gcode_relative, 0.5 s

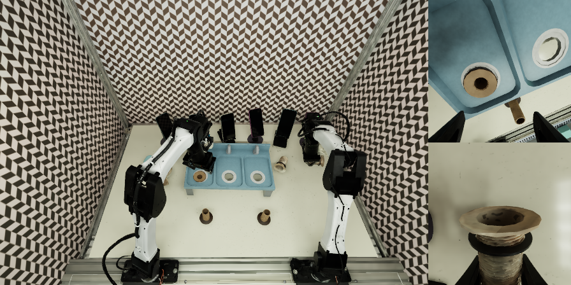R 450 -383 56, 2 -27 -96, -99 13 -6, 37. L 338 121 159, -4 -17 -98, -39 -90 17, 73. Camera -117 67 892, 63 1 -78, 0 -100 -1

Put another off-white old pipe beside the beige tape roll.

T1 G91 G1 X-21.8 Y36.8 Z28.2 A4.3 B-2.4 C12.2 S20.2
T2 G91 G1 X-3.1 Y-9.3 Z7.8 A-4.1 B3.6 C3.1 S73.5
